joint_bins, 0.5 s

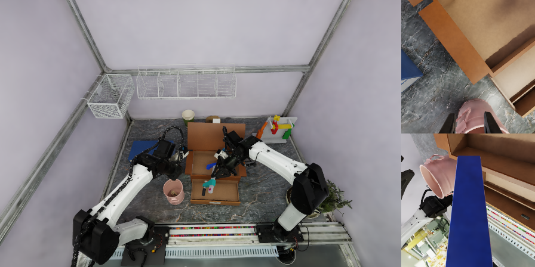R joints 34 97 78 -61 -49 38, 210 -10 176, -32 70 -64, -13 -70 -70, 12. L joints -24 70 59 -54 8 14, 248 162 161, 31 -31 -90, -65 -76 4, 28. Camera -115 52 888, 63 0 -77, -1 -100 -1

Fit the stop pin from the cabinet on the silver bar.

128 128 128 128 128 128 0 156 176 176 96 117 222 78
